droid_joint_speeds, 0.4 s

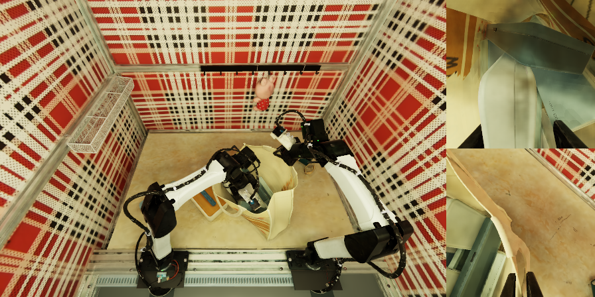R joints 13 81 89 -57 -20 -30, 346 -167 293, 51 47 -72, 74 -67 8, 9. L joints -51 104 96 -62 21 101, 212 -54 182, -11 -47 -88, -42 82 -39, 57. Camera -118 57 886, 63 0 -77, 0 -100 -1

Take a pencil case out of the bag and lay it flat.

[0.00, 0.00, 0.00, 0.00, 0.01, 0.00, 1.00, 0.00, 0.01, 0.01, -0.01, 0.01, 0.01, 0.36]
